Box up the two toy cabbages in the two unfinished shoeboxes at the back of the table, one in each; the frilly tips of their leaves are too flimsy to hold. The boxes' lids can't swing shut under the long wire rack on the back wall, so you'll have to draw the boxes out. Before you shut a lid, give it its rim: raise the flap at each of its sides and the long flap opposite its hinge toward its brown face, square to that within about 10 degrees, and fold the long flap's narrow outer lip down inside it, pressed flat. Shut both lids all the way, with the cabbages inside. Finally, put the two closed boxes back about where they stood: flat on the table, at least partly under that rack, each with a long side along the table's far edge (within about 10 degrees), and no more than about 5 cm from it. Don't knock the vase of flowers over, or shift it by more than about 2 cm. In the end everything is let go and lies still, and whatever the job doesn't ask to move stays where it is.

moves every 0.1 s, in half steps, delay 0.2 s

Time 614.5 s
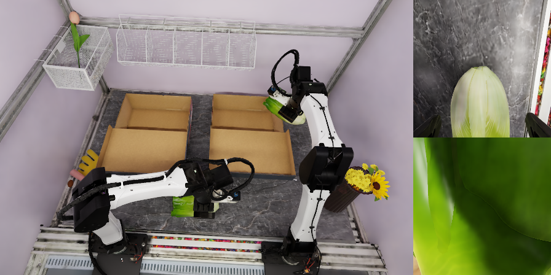C556 R584679407518588543559455567064 L503703320519598506492508401091

R425508544508460499500 L488496505
R418512547506456499500 L488498505502498498500
R431516542506462499500 L488498505
R424520547506458499500 L486498505
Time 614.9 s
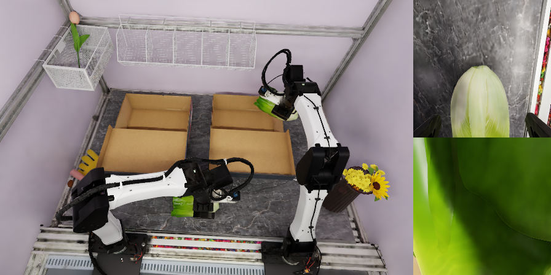C556 R575678410512587548548452574064 L503703320519598506492508401091

R418524549506456498500 L487496507
R432526546504462498500 L489496507
R420526551504458498500 L493516507
R416522551506454498500 L495536506
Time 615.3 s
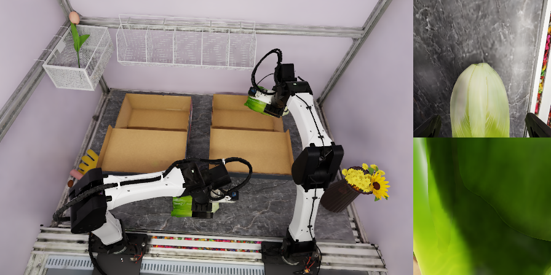C556 R565678414504585552533450580064 L501702320519598507493508401091

R430518546504462500500 L495536506
R433546540498464500500 L499542510
R437570537492466499500 L503550512
R452600528482474498500 L499560510
